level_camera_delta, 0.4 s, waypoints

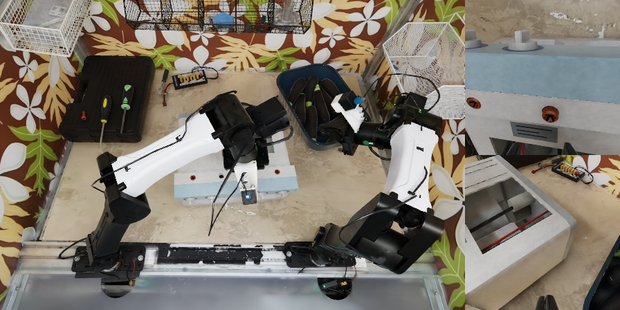R 250 585 399, -72 50 47, 55 1 83, 0. L 53 614 302, 20 97 10, -98 21 -5, 29. Camera 834, 1 88 48, 100 -1 0

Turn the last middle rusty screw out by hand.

R500500500500500500500 L500533499495500509501
